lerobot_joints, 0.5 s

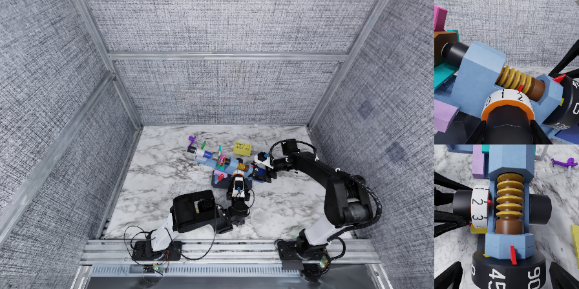R joints 6 94 59 -33 -53 -68, 321 -132 130, 14 81 -56, 99 -11 8, 85. L joints -72 123 46 77 -68 -3, 272 -44 120, 100 -8 2, -9 -99 5, 43. Camera -132 55 878, 63 0 -78, 0 -100 0
{"right_j1.pos": 6.4, "right_j2.pos": 94.1, "right_j3.pos": 59.0, "right_j4.pos": -32.5, "right_j5.pos": -53.2, "right_j6.pos": -67.6, "right_grip.pos": 90, "left_j1.pos": -72.3, "left_j2.pos": 123.4, "left_j3.pos": 46.1, "left_j4.pos": 77.3, "left_j5.pos": -68.0, "left_j6.pos": -3.2, "left_grip.pos": 45}

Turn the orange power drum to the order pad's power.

{"right_j1.pos": 8.1, "right_j2.pos": 96.6, "right_j3.pos": 58.9, "right_j4.pos": -28.9, "right_j5.pos": -52.3, "right_j6.pos": -64.4, "right_grip.pos": 90, "left_j1.pos": -72.3, "left_j2.pos": 123.4, "left_j3.pos": 46.1, "left_j4.pos": 77.3, "left_j5.pos": -68.0, "left_j6.pos": -3.2, "left_grip.pos": 29}
